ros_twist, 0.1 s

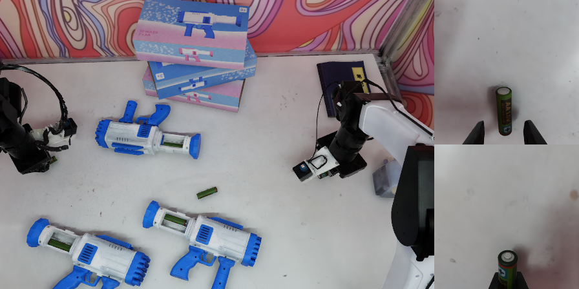R 372 -310 28, -4 0 -100, 91 40 -4, 13. L 410 384 28, 9 3 -100, -82 -57 -9, 37. Camera 20 -17 795, 49 -3 -87, -3 -100 2

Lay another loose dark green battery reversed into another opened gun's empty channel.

right_twist: {linear: {x: -0.037, y: 0.107, z: 0.045}, angular: {x: 0.00, y: -0.01, z: -0.19}}
right_gripper: {position: 0.000}
left_twist: {linear: {x: 0.000, y: 0.000, z: 0.000}, angular: {x: 0.00, y: 0.00, z: 0.00}}
left_gripper: {position: 0.037}
